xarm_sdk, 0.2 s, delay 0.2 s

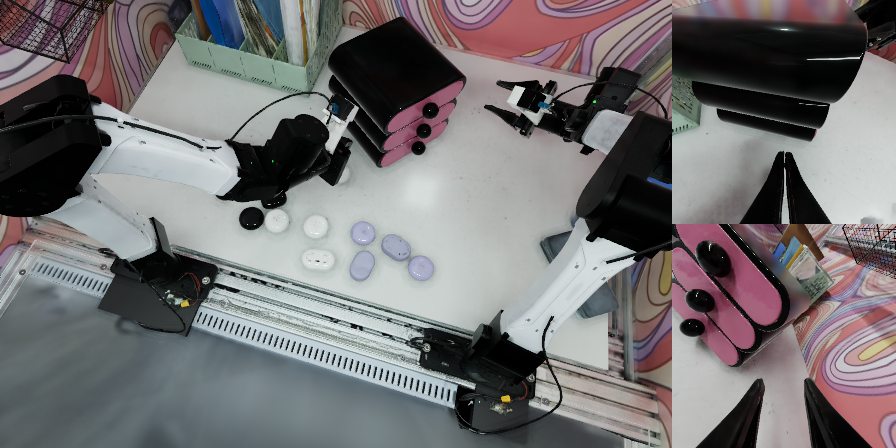R 489 -234 131, 37 91 -20, 74 -16 65, 39. L 312 28 108, 79 -38 -47, -44 -90 0, 0. Camera -96 -66 696, 38 10 -92, 28 -96 0
right.set_servo_cartesian([489.4, -234.3, 131.1, 106.8, -47.3, 145.5])
right.set_gripper_position(343)
left.set_servo_cartesian([311.8, 28.4, 107.9, -179.8, -61.9, -26.1])
left.set_gripper_position(0)

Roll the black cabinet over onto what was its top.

right.set_servo_cartesian([451.8, -228.0, 136.5, 101.6, -28.9, 145.2])
right.set_gripper_position(410)
left.set_servo_cartesian([313.7, 23.4, 115.9, -180.5, -63.5, -33.6])
